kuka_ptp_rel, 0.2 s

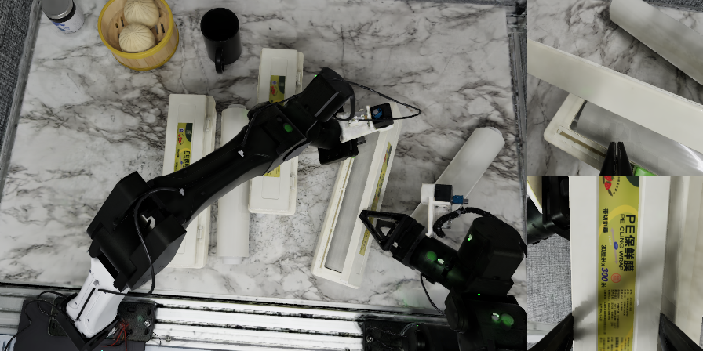R joints -1 43 20 -22 -47 42, 213 -189 125, 51 71 -50, -12 -51 -85, 73. L joints -44 133 106 -19 26 24, 374 -168 90, 12 -74 -66, -98 -18 1, 0. Camera 143 -1 780, 21 2 -98, 7 -100 0

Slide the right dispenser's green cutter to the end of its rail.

R: GRIP(62.7)
L: PTP_REL {A1 -0.11, A2 0.02, A3 0.01, A4 0.04, A5 0.05, A6 0.17}
